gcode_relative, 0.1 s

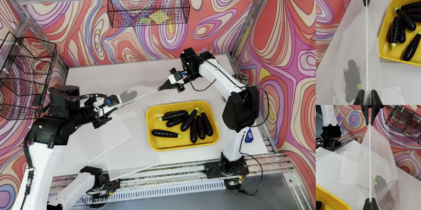R 312 -27 272, -27 94 -21, 84 34 41, 1. L 219 165 306, 51 -61 -61, -86 -33 -39, 7. Camera -114 14 865, 50 -3 -86, -10 -99 -3

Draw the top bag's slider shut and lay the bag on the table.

T1 G91 G1 X0.0 Y0.0 Z0.0 A0.0 B0.0 C0.0 S0.0
T2 G91 G1 X-1.4 Y5.9 Z0.6 A-0.2 B-0.1 C0.1 S0.0
